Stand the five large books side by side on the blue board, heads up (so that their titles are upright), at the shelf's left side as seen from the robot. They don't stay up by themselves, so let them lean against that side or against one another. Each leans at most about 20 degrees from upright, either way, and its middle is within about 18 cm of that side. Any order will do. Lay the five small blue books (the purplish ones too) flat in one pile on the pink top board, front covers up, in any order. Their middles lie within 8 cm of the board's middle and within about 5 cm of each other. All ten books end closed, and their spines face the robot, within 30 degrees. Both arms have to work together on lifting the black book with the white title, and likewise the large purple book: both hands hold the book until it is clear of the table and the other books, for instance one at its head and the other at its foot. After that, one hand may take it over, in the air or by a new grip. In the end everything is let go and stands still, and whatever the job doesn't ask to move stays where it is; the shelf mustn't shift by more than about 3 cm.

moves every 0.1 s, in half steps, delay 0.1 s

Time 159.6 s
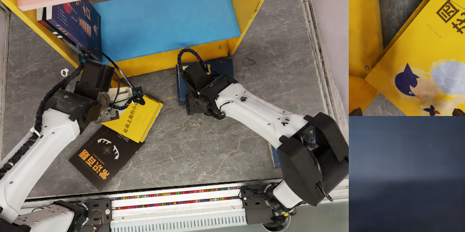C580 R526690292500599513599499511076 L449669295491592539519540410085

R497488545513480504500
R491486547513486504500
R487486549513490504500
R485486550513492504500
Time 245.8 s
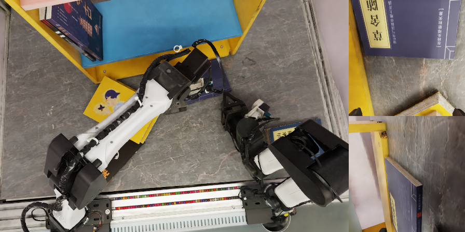C580 R546685296478541589509591460043 L499672300492595529519530406086

R510470490507490507500 L570544484
R497468496510490508500 L546528487
R484468503512490508500 L524522497504494497500
R479468506512490508500 L507522503504494497500
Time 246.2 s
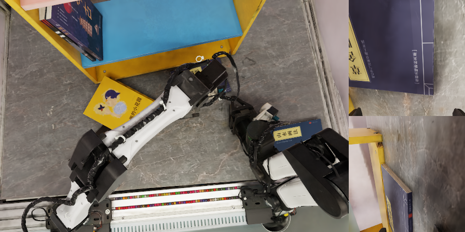C580 R550685294478543588510590459043 L509679297492596528516529406086

R477468509512492508500 L501520504504494497500
R477468509512492510500 L496530501
R479468508512492510500 L494532499
R479468508512492510500 L496528501
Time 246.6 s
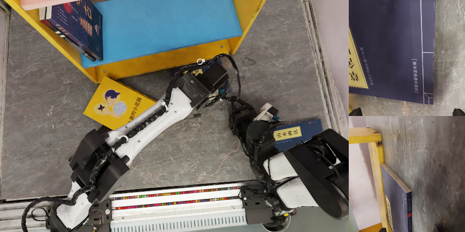C580 R550685294477543588510590459043 L509682298493595530517530406086

R482468510512494508500 L494528501
R484470511512496508500 L494528501
R490472512511498506500 L492524500
R492476512509500506500 L490526502
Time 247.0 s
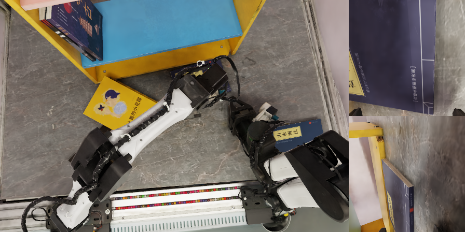C580 R549684293474542587510591459043 L510684298494595530518531406086

R494476513509500504500 L490526502
R496478511509502504500 L488526502
R496484511507502503500 L488526502
R498490509 L488520500
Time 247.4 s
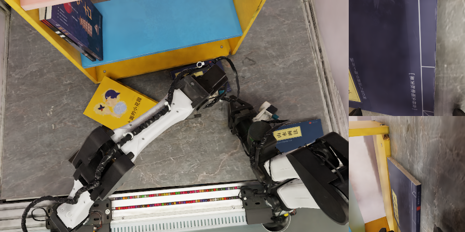C580 R548682294473539588509592462043 L510686299494595530518531407086

R499496506 L488516500
L487514498
L487512498
L487512498
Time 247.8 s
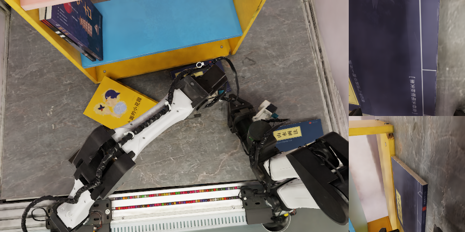C580 R547681295473538588508593463043 L510687299494595530518531407086

L487512498
L487512498
L487512498
L487512498
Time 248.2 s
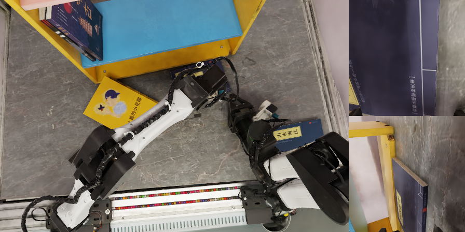C580 R548681295474538589508593463043 L510687299494595530518531407086

L487512498
L487512498
L487512498
L487512498
L485506507
L483502518
L482502524
L485502525
L490502522
L494500520
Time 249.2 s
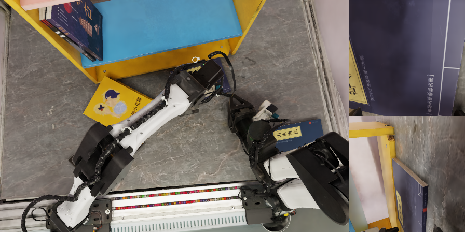C580 R548681295474538589508593463043 L508687302494595530521530407086

L494500524
L493500528
L494500524
L494502520
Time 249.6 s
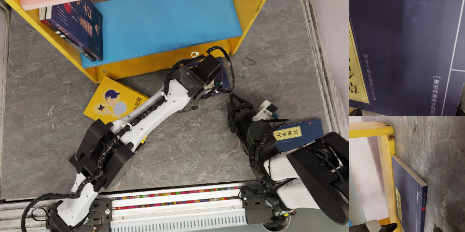C580 R548681295474538589508593463043 L507687306493595529521530407086

L495502517
L496500521
L494500524
L493500528
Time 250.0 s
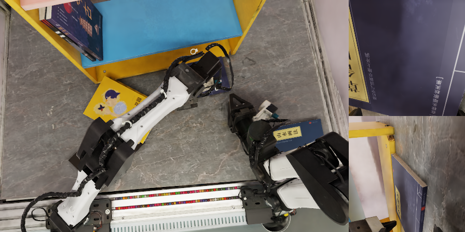C580 R548681295474538589508593463043 L507687306492596528519529406086

L493500528
L493498528
L493498526
L493498526
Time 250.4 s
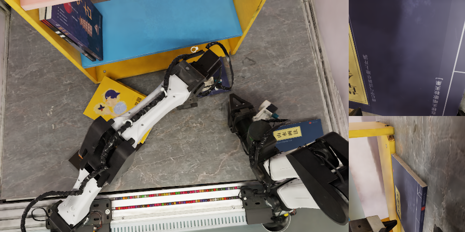C580 R548681295474538589508593463043 L507687306493596526519527406086

L493498526506500501500
L493498526506500501500
L493498526506498501500
L493498526506498501500
L495498525508498500500
